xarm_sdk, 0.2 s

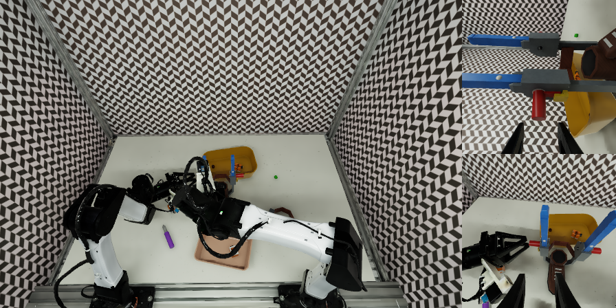R 272 26 275, 88 15 -45, 16 -99 -1, 28. L 377 96 147, 44 -90 1, -1 -1 -100, 33. Camera -114 -56 892, 63 0 -77, -1 -100 -1
right.set_servo_cartesian([272.3, 26.5, 274.7, -179.0, -63.0, 8.5])
right.set_gripper_position(253)
left.set_servo_cartesian([376.8, 96.0, 147.3, -89.6, -0.8, -153.9])
left.set_gripper_position(305)

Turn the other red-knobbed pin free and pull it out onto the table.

right.set_servo_cartesian([272.2, 26.2, 274.4, -179.1, -63.0, 8.6])
right.set_gripper_position(252)
left.set_servo_cartesian([375.1, 101.3, 150.1, -89.4, -0.3, -154.9])
left.set_gripper_position(311)
